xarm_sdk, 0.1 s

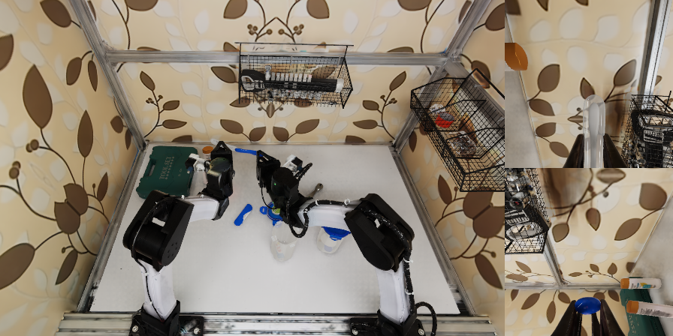R 470 47 222, 94 34 -1, -1 0 -100, 21. L 509 177 224, 99 11 -3, 3 -1 100, 19. Camera -134 67 885, 64 1 -77, 1 -100 0
right.set_servo_cartesian([469.6, 47.2, 221.9, -90.4, 0.2, -70.0])
right.set_gripper_position(190)
left.set_servo_cartesian([509.5, 176.6, 224.3, 91.9, -0.7, 96.3])
left.set_gripper_position(168)

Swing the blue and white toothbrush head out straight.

right.set_servo_cartesian([477.7, 47.0, 219.0, -91.1, -0.7, -77.8])
right.set_gripper_position(95)
left.set_servo_cartesian([510.2, 178.4, 217.1, 91.9, -0.6, 102.9])
left.set_gripper_position(119)
